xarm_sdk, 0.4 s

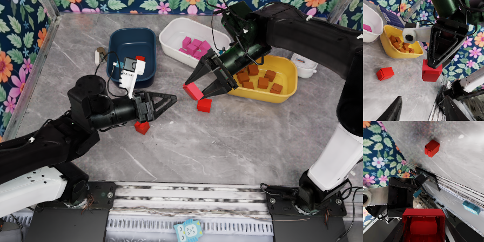R 232 -5 193, -37 78 -51, -37 -63 -68, 47. L 204 65 186, 41 -90 -17, -57 -39 72, 57. Camera -133 20 693, 48 2 -88, 3 -100 0
right.set_servo_cartesian([232.4, -4.8, 193.3, -126.7, 31.6, 4.3])
right.set_gripper_position(419)
left.set_servo_cartesian([204.2, 65.5, 185.6, 102.9, -42.0, 16.0])
left.set_gripper_position(510)

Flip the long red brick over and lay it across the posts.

right.set_servo_cartesian([232.4, -4.8, 193.3, -126.7, 31.6, 4.2])
right.set_gripper_position(314)
left.set_servo_cartesian([206.2, 63.4, 199.2, 99.7, -46.0, 17.6])
left.set_gripper_position(514)
